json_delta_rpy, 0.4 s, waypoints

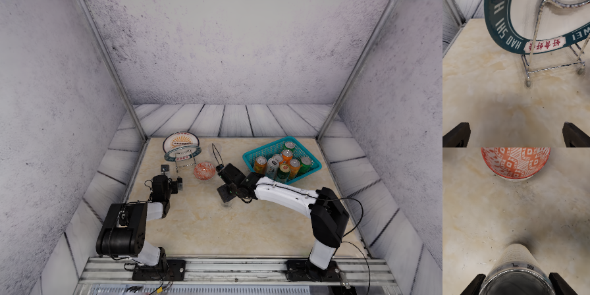R 298 37 126, 41 31 -86, 58 -82 -1, 57. L 384 325 82, 87 9 -48, 8 -100 -6, 88. Camera -125 53 898, 66 1 -75, 0 -100 -1

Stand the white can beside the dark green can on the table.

{"right": {"position": {"x": 3.6, "y": 2.0, "z": 0.8}, "rotation": {"roll": 0.5, "pitch": -1.5, "yaw": -0.5}, "grip": 0.59}, "left": {"position": {"x": 0.1, "y": 0.0, "z": 0.1}}}
